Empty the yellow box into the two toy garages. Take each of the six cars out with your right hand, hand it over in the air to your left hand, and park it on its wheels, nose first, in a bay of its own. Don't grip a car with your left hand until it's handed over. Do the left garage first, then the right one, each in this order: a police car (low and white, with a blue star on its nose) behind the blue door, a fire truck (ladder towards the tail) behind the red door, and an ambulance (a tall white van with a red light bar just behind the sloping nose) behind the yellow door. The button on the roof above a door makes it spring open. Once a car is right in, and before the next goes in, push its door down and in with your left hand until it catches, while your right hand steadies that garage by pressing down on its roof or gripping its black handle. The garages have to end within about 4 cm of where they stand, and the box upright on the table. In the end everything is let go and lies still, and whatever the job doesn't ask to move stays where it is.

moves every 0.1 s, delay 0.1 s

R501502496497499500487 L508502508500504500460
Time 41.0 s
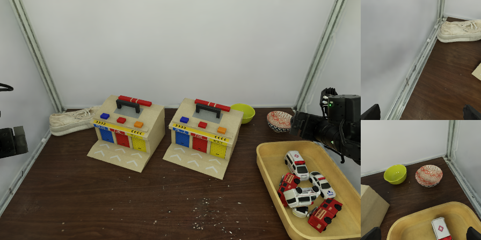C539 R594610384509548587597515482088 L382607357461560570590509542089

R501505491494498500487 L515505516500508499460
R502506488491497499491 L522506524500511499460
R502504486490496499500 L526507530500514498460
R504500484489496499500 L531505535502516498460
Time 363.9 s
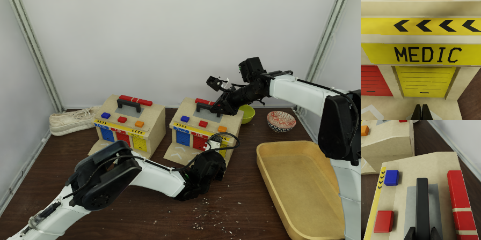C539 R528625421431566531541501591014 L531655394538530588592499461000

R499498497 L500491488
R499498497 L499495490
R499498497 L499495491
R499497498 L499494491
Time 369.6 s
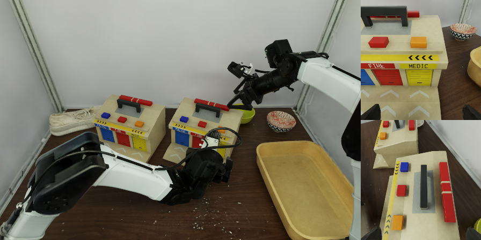C539 R543609414431566529540502592087 L526638379539529587592499460088

R501505500
R501504501
R500504501
R500503501
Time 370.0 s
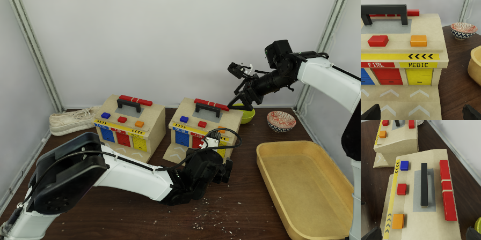C539 R543609413431567528540502592087 L526639379539530587592500460088

R499503501
R500503501
R499503501
R500503501
R500502501
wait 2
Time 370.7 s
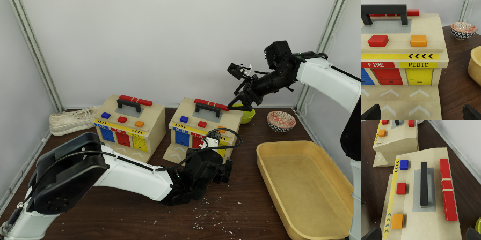C539 R543610414431567528540503592087 L526639379539530587592500460088

hold
hold
hold
hold
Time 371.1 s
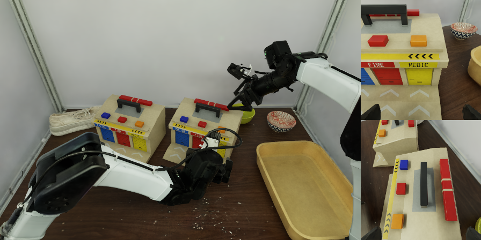C539 R543610414431567528540503592087 L526639379539530587592500460088

done
